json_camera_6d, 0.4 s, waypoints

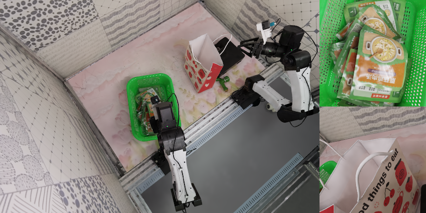R 387 -288 832, -85 -30 44, 53 -54 65, 51. L -3 46 812, -21 -23 95, 92 -37 11, 40. Camera 1033, 1 -30 -95
{"right": {"position": [0.387, -0.288, 0.832], "rotation": [-0.045, -0.785, -0.618, 0.528, -0.543, 0.652], "gripper": 0.051}, "left": {"position": [-0.003, 0.046, 0.812], "rotation": [-0.324, -0.900, -0.290, 0.922, -0.369, 0.115], "gripper": 0.040}}

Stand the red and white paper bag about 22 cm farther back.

{"right": {"position": [0.385, -0.282, 0.830], "rotation": [-0.047, -0.806, -0.590, 0.508, -0.528, 0.681], "gripper": 0.050}, "left": {"position": [-0.003, 0.046, 0.812], "rotation": [-0.323, -0.901, -0.290, 0.923, -0.368, 0.115], "gripper": 0.040}}
